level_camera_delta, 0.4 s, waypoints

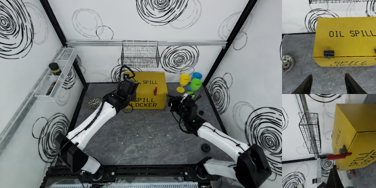R 178 620 499, -39 17 90, 7 99 -15, 0. L -73 593 505, 0 60 80, 100 2 -1, 56. Camera 901, 1 77 64, 100 -1 0

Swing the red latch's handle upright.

R500499500499500499500 L499488497502500498501
